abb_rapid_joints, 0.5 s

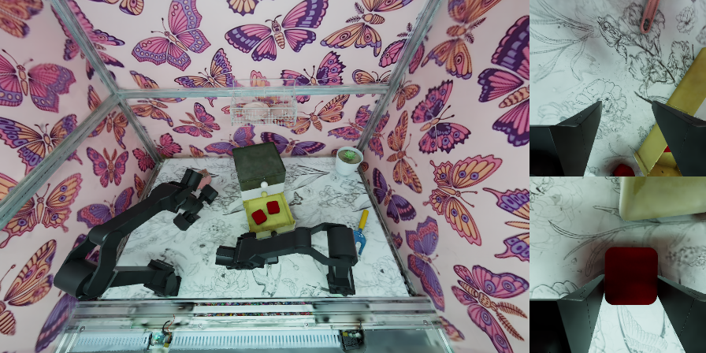R joints 82 105 60 -42 20 76, 100 4 19, 34 0 -94, 9 -100 3, 51. L joints -21 75 51 -47 0 -69, 258 205 107, 30 -12 -95, 70 -65 30, 59. Camera -133 -50 799, 63 0 -77, -1 -100 -1
T_ROB_R: MoveAbsJ [82.0,105.4,60.3,-41.7,19.6,76.1], vmax, fine, tool0;
T_ROB_R: g_MoveTo 50.7;
T_ROB_L: MoveAbsJ [-20.5,75.1,50.6,-46.9,0.3,-68.8], vmax, fine, tool0;
T_ROB_L: g_MoveTo 58.6;

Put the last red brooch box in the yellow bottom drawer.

T_ROB_R: MoveAbsJ [80.2,99.5,65.3,-51.6,19.0,73.0], vmax, fine, tool0;
T_ROB_R: g_MoveTo 8.9;
T_ROB_L: g_MoveTo 60.0;
